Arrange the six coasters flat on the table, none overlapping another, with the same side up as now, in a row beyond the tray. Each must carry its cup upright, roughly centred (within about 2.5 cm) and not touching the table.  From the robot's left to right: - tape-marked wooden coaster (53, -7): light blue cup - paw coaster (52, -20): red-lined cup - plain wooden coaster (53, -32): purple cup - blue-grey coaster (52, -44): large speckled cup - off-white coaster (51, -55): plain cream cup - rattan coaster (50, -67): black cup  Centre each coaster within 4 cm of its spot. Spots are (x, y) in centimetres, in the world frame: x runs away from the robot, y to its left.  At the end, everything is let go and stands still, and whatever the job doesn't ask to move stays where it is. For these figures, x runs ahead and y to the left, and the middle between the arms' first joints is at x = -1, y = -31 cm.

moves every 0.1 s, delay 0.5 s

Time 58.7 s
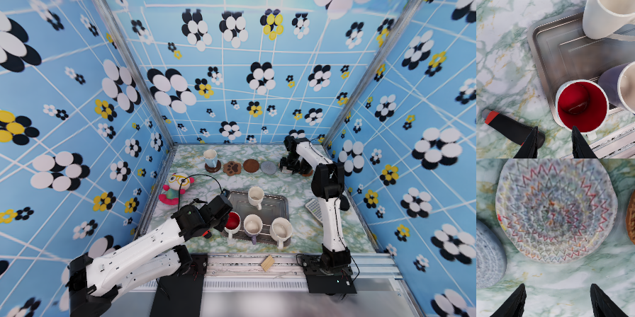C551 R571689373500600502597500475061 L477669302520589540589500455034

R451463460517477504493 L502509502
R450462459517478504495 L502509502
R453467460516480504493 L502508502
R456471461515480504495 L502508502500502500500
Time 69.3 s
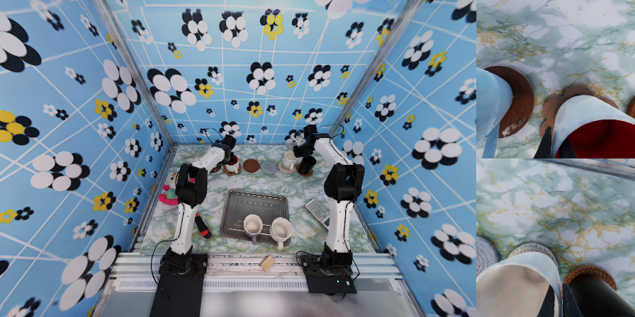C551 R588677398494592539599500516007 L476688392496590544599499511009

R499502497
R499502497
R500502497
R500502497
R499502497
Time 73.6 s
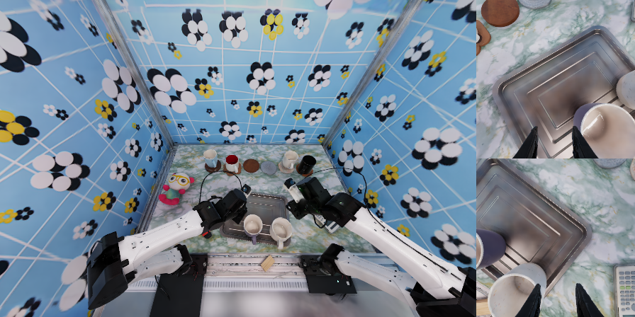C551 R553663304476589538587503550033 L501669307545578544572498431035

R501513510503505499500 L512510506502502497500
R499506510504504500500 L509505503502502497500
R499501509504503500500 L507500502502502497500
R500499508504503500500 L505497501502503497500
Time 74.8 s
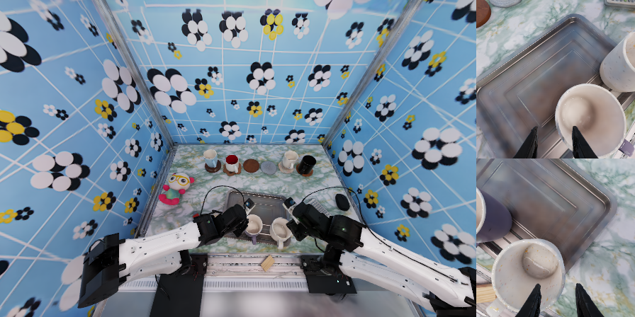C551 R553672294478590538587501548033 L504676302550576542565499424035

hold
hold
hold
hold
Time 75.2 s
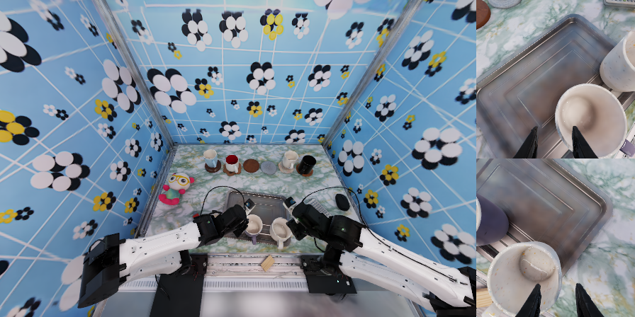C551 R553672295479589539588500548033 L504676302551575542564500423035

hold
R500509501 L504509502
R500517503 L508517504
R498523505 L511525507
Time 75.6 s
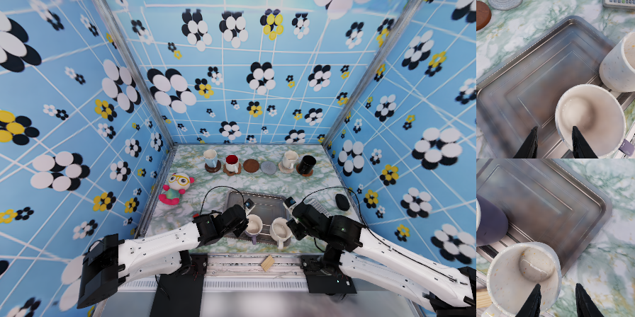C551 R554672295479589539588500548033 L504675302551575543564500423035

R495523507 L512529508
R492518508 L513523509
R491515508501498502500 L512516510
R491507506501497503500 L508511508
R492503504501497502500 L503510505
R494501502500497502500 L500509502
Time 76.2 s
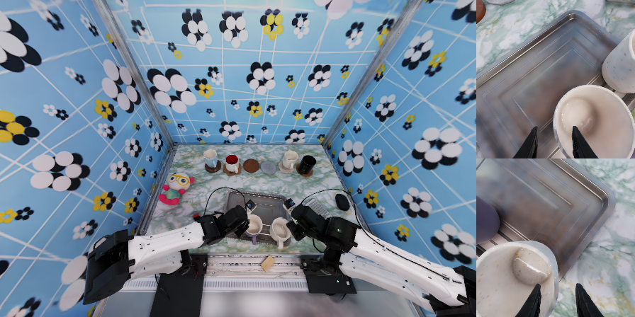C551 R555679295481590539589499546033 L506682302550576541564500423035

R495500500 L499508501
R496501499499498501467 L498508501499500502465
R497501499499498501467 L497508501498500503465
R498501498499498500488 L497509500498500503486
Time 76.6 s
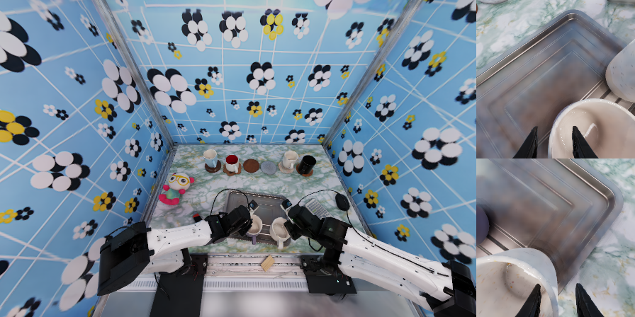C551 R554684297481590540589499546033 L509685305553574542564499423035

R499501498499498500492 L496509499498500503491
R499502498499498500492 L497509498498500503491
R499501498499498500491 L496509498498500504491
R499501498 L496509498498500503491
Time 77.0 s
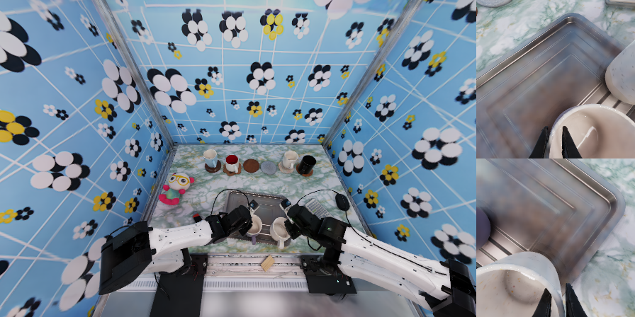C551 R553684298479589540589500546010 L510684306553573544564499423011

R500501498 L496509498498500503491
R500493499 L496501498498500504491
R500485499 L496493498498500504491
R500473499 L496480498498500503491
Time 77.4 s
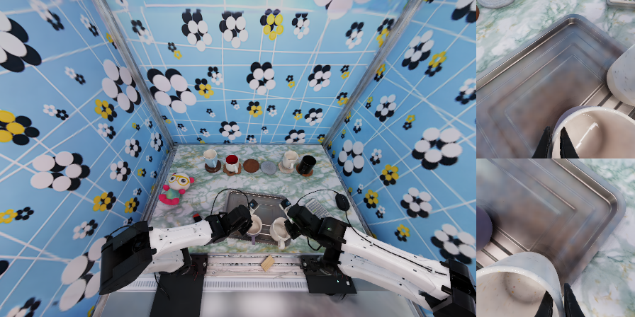C551 R553684298479589540588499547010 L510685306554573543564499423011

R500460500 L498467499
R498454502 L500458500
R495453504502501503492 L505451503502500496491
R496463504503501504491 L508456504503500494491
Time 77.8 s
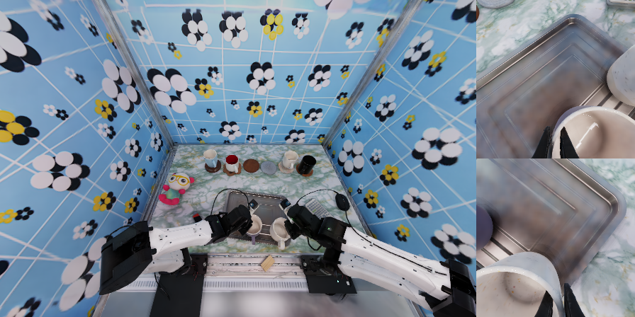C551 R553684298479590539588499548010 L509685305553574543564499423011

R496473504502501503491 L509462505503500494491
R497481504502501503492 L508470504503500494491
R495482505503501504492 L509473505503500493491
R493481507504501505492 L511473506504499491491
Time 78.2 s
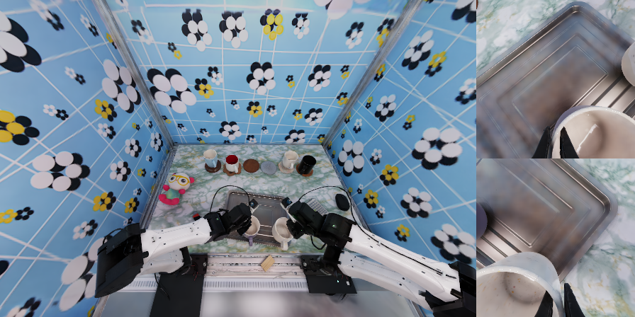C551 R553675296481591536587498549010 L507680304547579540563501423011

R492480508505501506492 L513471507504499490491
R492480508505501506492 L513471507505499490491
R491480508505501506491 L513470507505499490491
R492483508505501505492 L512473507504499491491
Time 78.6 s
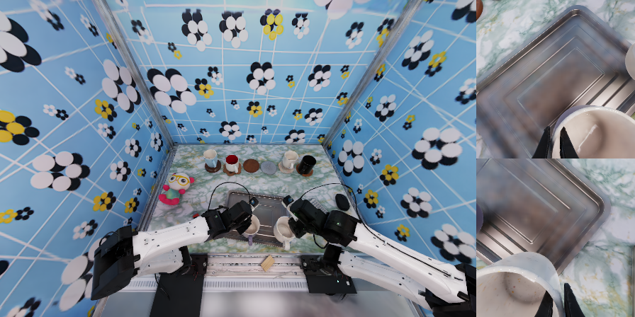C551 R554673296483592535587497549010 L505678304545581539563502422011

R495489505504501504492 L510480505503500493491
R497495503502501502492 L506490503502500496491
R498497502 L503498501
R498498502
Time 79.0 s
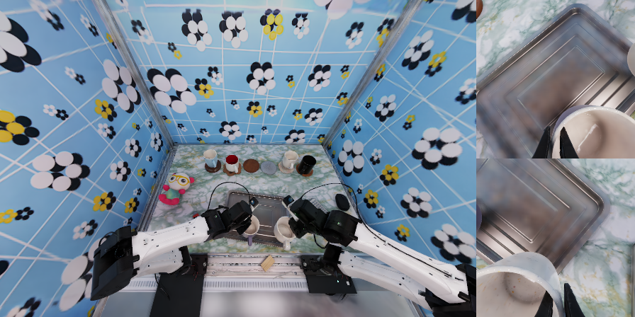C551 R554671296482592536587498549010 L506676304546579539563502422011

R498499502
R499499502
R499500502
hold
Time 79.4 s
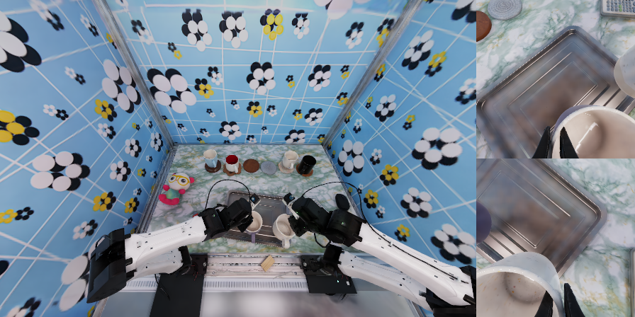C551 R553669297480590538587499549010 L508671305550576542563501423010

L499502500
L499502500
L499502499
L499502499
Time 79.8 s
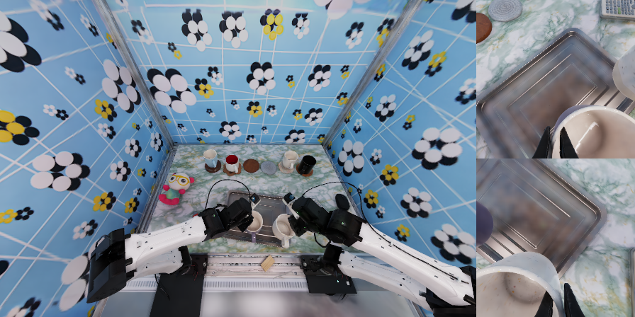C551 R553668297479590538588500548010 L509671305551575542563500423010

L499502499
L499502500
L499502500
L499502500
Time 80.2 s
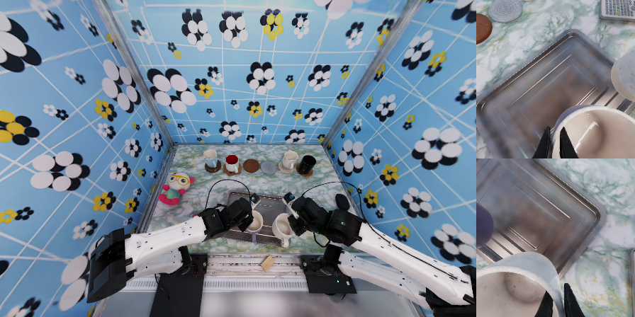C551 R552668298480590538588500547010 L509670305551575542563500423010

L499502499
L499502499
R501498508500501500492 L499501508499499500491
R501496517 L499499517499498500491
R501491541500504501492 L499494541500496501491
R501486559501504501492 L502488561501495501491
R499484574501504502492 L506481577502495499491
R496484578502502503492 L507479581502496499491
R495488579502501503492 L508484581502498499491
R496491579501502503492 L508489580501498500491
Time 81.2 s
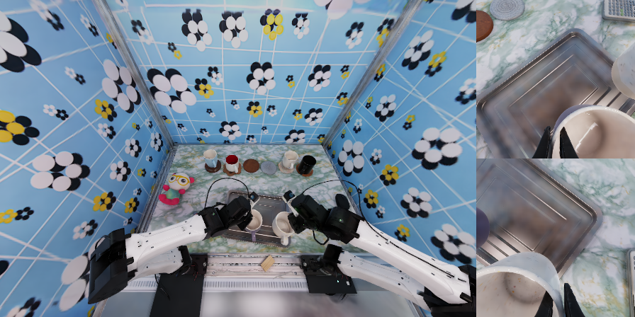C551 R554668303483591539590499543010 L507672309549576542566499425010

R497496579501503503492 L507495579500498500491
R499498579500503503492 L506498578500498501491
R500502578500504503492 L506502577499497501491
R500505577500505503492 L505505577499497501491
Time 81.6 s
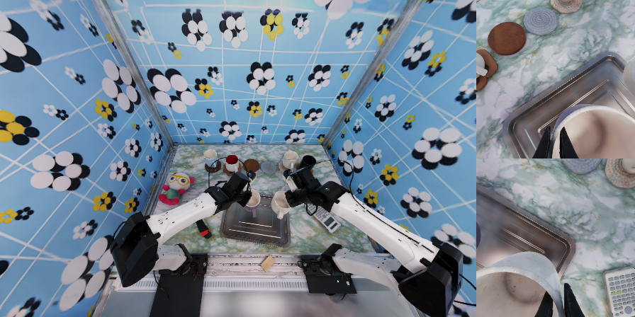C551 R556663329489591541595498532010 L508667337544575549575499434010

R501510574499505502492 L505510576498496501491
R502515572498505502492 L504513574497496501491
R504519560497505502492 L503517564497496502491
R506522548496505502492 L502520553496497502491
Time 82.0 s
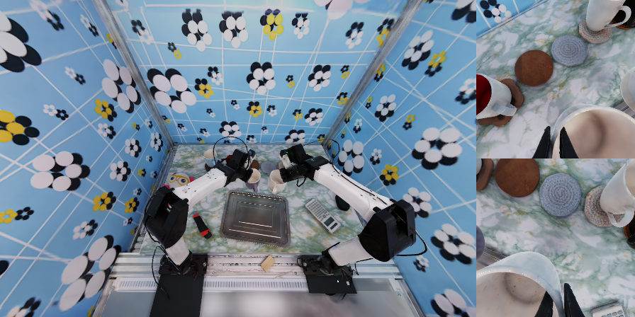C551 R556663358492590543597498524010 L510666365541574553579500439010

R505524527495504501492 L500524532495498503491
R504524515494503501492 L500526519495499503491
R503525504495502501492 L499529506495500503491
R503526500495501501492 L499529503496500502491
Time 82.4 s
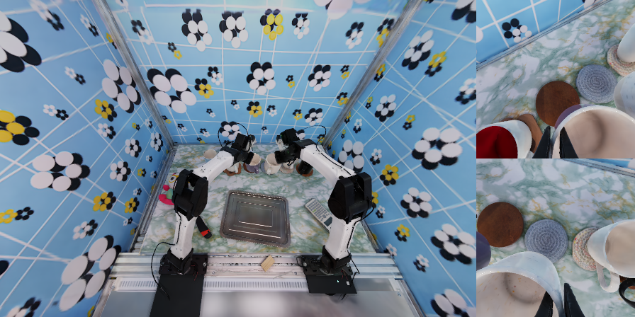C551 R556666386494588547599498517010 L512668393538572558584500445010

R503524498497501501492 L499526502
R503524498497501502492 L499524503
R503524497497501502492 L499523503
R503521497497500501492 L499521502
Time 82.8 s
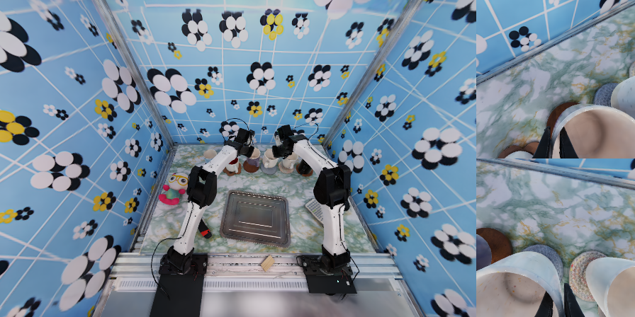C551 R556673395495589545599498514010 L514674403536574557585500447010

R504516498 L499518502
R504514497 L499514502
R504512496 L499511502
R504512496497500501492 L498510502
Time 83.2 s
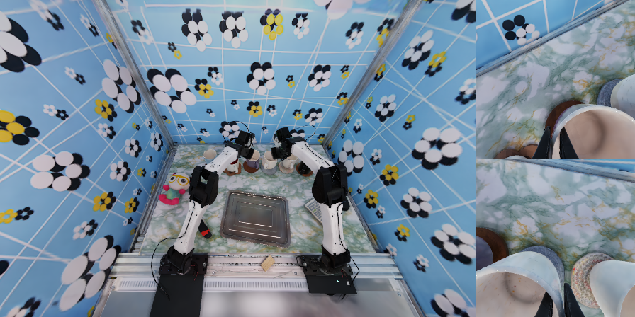C551 R556678395496589545599498513010 L514679403535575556585500447010

R504512495497500501492 L498511501
R504512495497500501492 L498511501
R504511495497500501492 L498509500
R502505497 L498505500
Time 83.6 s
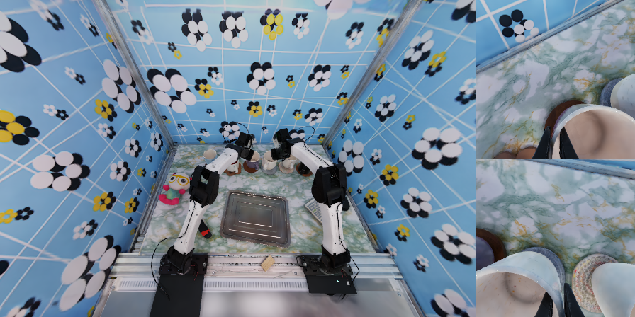C551 R556679396495589545599498513010 L514681403535575556585500447010

L499504499
R497500500 L499504499
R497500499 L499504499
R498500499 L499504499
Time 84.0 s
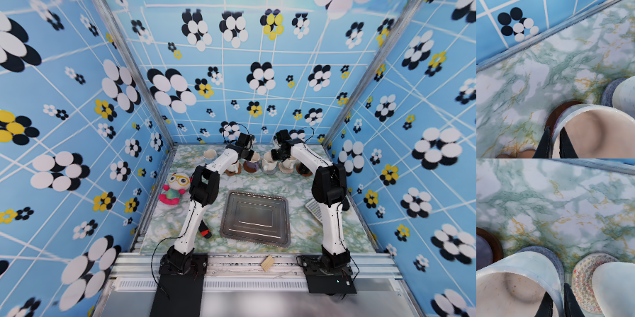C551 R557681395496590544599498513010 L514682404535575556585500447010

L499504499
L499504499
L499504499
L499504499
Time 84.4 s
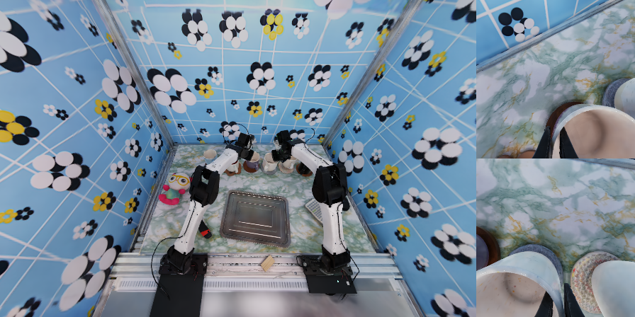C551 R557682395495590543599500513010 L513682404535575556585499447010

L500503499
L499503499
L499503499
L499503499
L499503499
L499503499
L499503499
L499503499
L499503499
L499503499
L499503499
R500501500 L500503499
R500503500 L500503499
R500503500500500500516 L500503499500500500515
R501502501500500500516 L500503499499500500515
R501502500500501500513 L500503499499500500513
R502504497 L499502497
R502505495 L499502497
R503505494497501499500 L498502497
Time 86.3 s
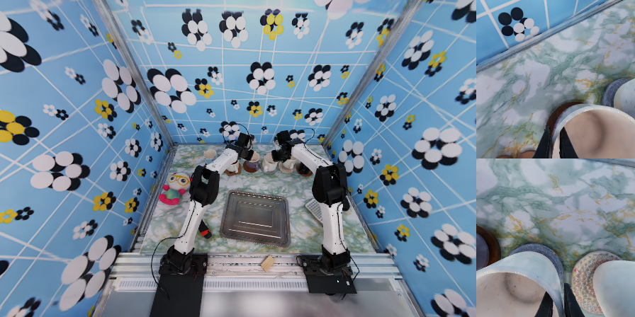C551 R557682395494590543599500513011 L513682404535575556585499447011

R503505494497501499500 L498502497
R502505494497500499500 L498501497
R502496492497500499500 L496493493
R503486490 L494485489
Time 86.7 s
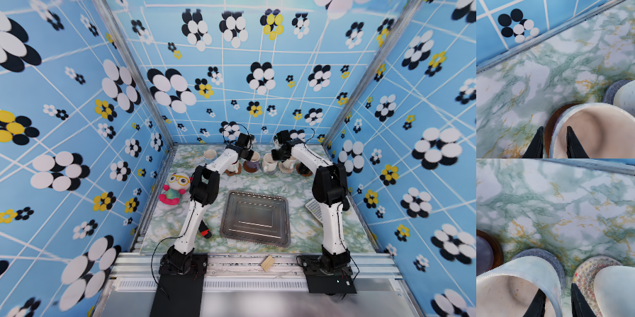C551 R557681396493589545599501513024 L514683404536574556585499447024

R503460485 L488461479
R503434481 L483433471
R504410476 L481401468504500498500
R507399470503500500500 L482379469508501496500
R509409462 L483379469509501496500
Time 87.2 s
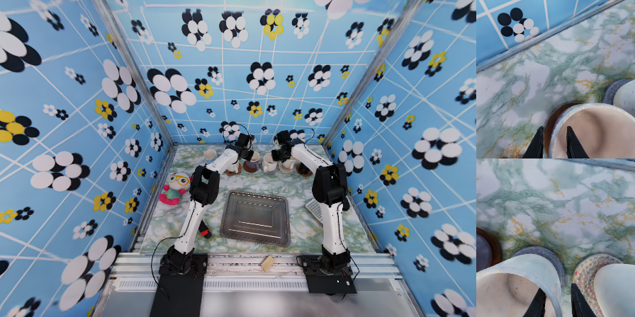C551 R557682395494590543599500513024 L513684403535576555585499447024

R511424457 L483392467507501497500
R512460453495501498500 L484424466505501498500
R512485453494501498500 L483450463504501498500
R510517461494501498500 L485484468504501498500
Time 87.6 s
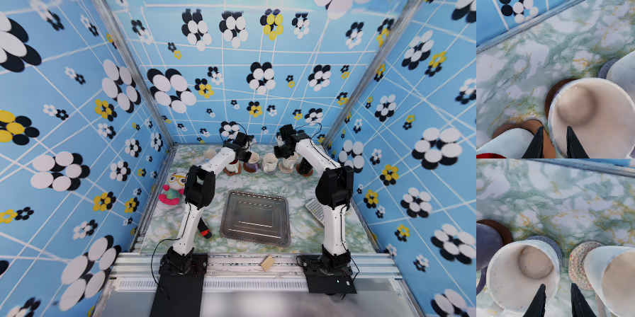C551 R558661390494589545599501513024 L507671393533580551585498448024

R506533476 L490505478505501497500
R501532493 L497504493508501496500
R498522505505500500500 L503493505512501494500
R496503512508500501500 L507472511515501493500
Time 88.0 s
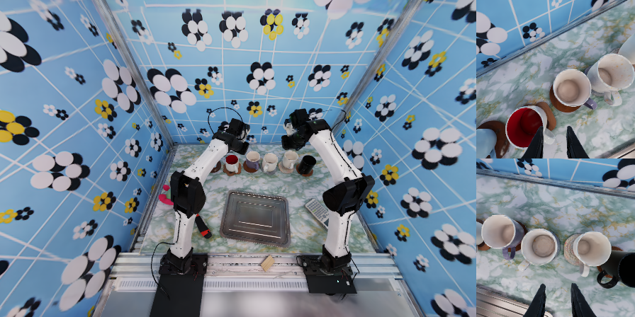C551 R561642378493589545599501513024 L502650384533579552585499448024

R496492511508500501500 L508460512515501493500
R497487509507500501500 L507455511515501493500
R498488506506500500500 L506456509513501494500
R498490505505500500500 L505457508513501494500
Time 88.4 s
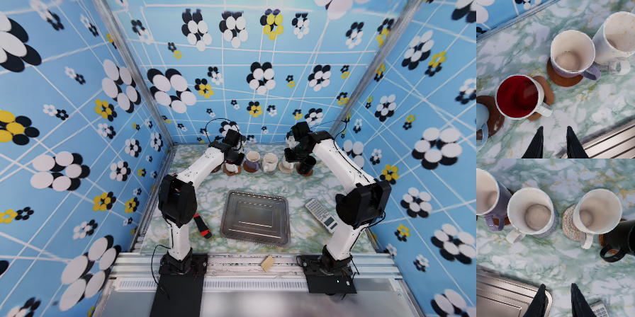C551 R563655368495593536599500512024 L497664375530584545585498448024

R498491504504500500500 L505459507512501494500
R499493503503500500500 L505462506511501495500
R499496502 L504473505508501496500
R500497501 L503488503503500498500
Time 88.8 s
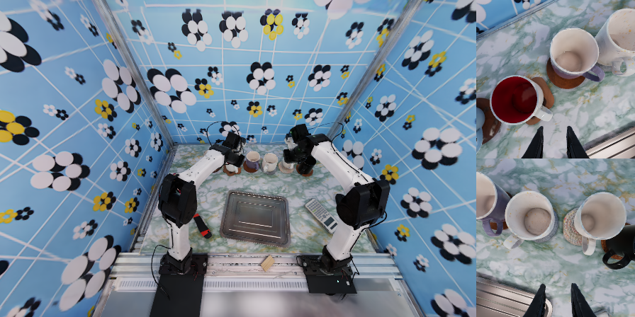C551 R563655370495592540599501512024 L498664376531582547585498448024

R500498501 L502499502
L501503500
L501504500
L501505499
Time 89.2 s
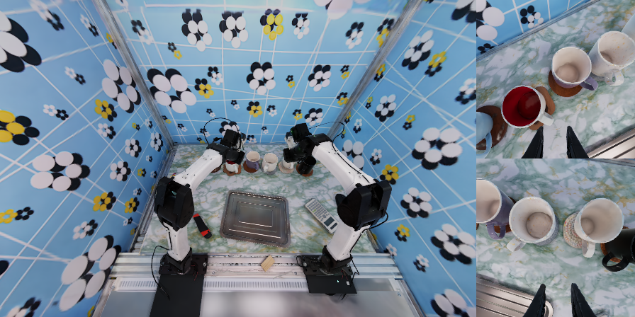C551 R563653371494590542599501512024 L498654377535576555585500447024

L501505499
L500506499
L500506499
L500506499
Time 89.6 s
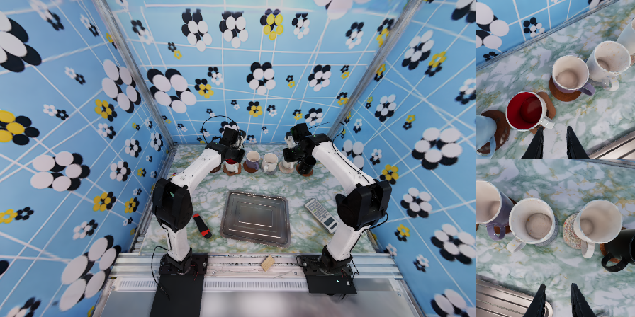C551 R563653371494590543599500512024 L499653378535575556585500447024

L500506499
L500506500
L500506500
L500504500
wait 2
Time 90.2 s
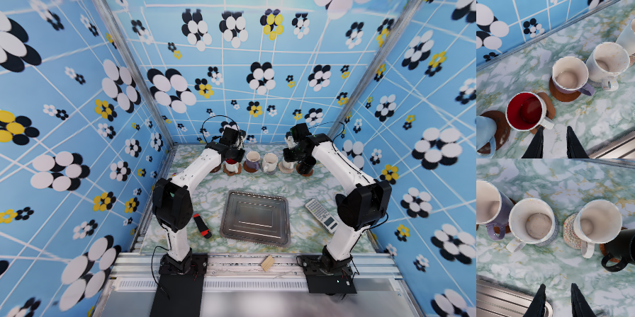C551 R563653371494590543599500512024 L499652378536575556585500447024

hold
hold
hold
hold
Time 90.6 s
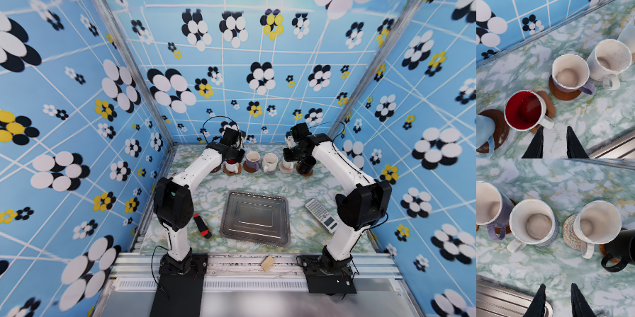C551 R562653371494590543599500512024 L499654378535575555585499447024

hold
hold
hold
hold
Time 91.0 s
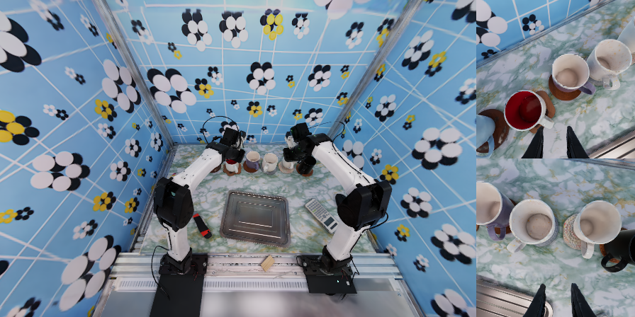C551 R562653371494590543599500512024 L499654378535575555585499447024

hold
hold
hold
hold
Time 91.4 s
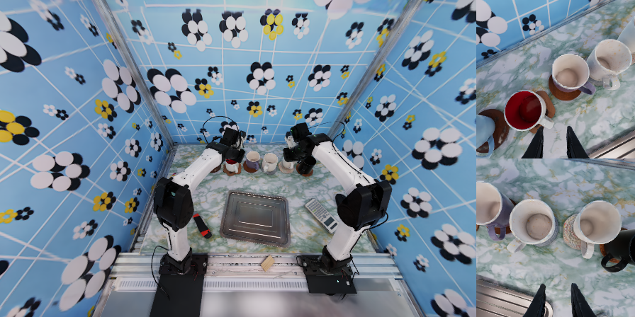C551 R562653371494590543599500512024 L499654378535575555585499447024

done
